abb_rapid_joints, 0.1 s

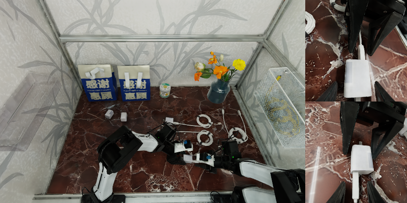R joints 7 71 12 0 -49 -66, 185 -152 23, 23 79 -57, 97 -14 19, 35. L joints -46 115 58 2 43 31, 205 -85 19, -22 -77 -60, -97 14 19, 57. Camera -111 84 875, 63 -1 -77, 0 -100 1
T_ROB_R: MoveAbsJ [7.4,71.4,11.7,-0.3,-48.8,-66.4], vmax, fine, tool0;
T_ROB_R: g_MoveTo 35.0;
T_ROB_L: MoveAbsJ [-46.4,114.6,57.5,1.7,43.2,31.1], vmax, fine, tool0;
T_ROB_L: g_MoveTo 57.1;

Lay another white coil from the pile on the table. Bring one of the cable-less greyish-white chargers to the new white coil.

T_ROB_R: MoveAbsJ [7.3,71.4,11.9,-0.9,-48.5,-66.4], vmax, fine, tool0;
T_ROB_R: g_MoveTo 36.5;
T_ROB_L: MoveAbsJ [-46.3,114.4,57.6,2.0,43.2,31.1], vmax, fine, tool0;
T_ROB_L: g_MoveTo 57.8;
